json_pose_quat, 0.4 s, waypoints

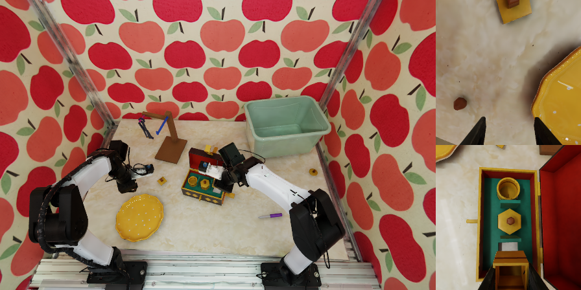R 307 -46 124, 23 46 -86, 95 -28 10, 33. L 316 319 72, 10 0 -99, -89 -45 -9, 51. Camera -87 -64 885, 61 2 -79, 1 -100 -1
{"right": {"position": [0.307, -0.046, 0.124], "rotation": [0.117, -0.763, -0.589, -0.239], "gripper": 0.033}, "left": {"position": [0.316, 0.319, 0.072], "rotation": [0.027, -0.849, 0.526, -0.045], "gripper": 0.051}}

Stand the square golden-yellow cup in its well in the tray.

{"right": {"gripper": 0.000}, "left": {"position": [0.394, 0.378, 0.059], "rotation": [0.059, -0.804, 0.585, 0.084], "gripper": 0.052}}
